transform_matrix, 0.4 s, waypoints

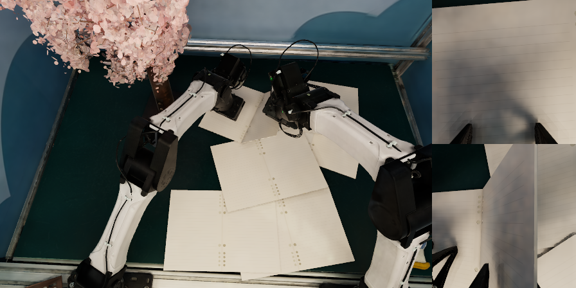R 481 -109 94, 55 3 -84, -34 -90 -25, 30. L 531 34 18, 36 -20 -91, -45 -89 2, 58. Camera 5 54 781, 46 2 -89, 5 -100 1
right matrix: 0.764 -0.344 0.546 0.481 -0.425 -0.905 0.025 -0.109 0.485 -0.251 -0.837 0.094; gripper: 0.030
left matrix: 0.816 -0.453 0.358 0.531 -0.406 -0.891 -0.201 0.034 0.410 0.019 -0.912 0.018; gripper: 0.058

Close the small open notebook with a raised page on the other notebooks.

right matrix: 0.497 -0.350 0.794 0.507 -0.449 -0.887 -0.109 -0.098 0.742 -0.302 -0.598 0.133; gripper: 0.015
left matrix: 0.841 -0.458 0.288 0.517 -0.425 -0.889 -0.172 0.039 0.335 0.022 -0.942 -0.009
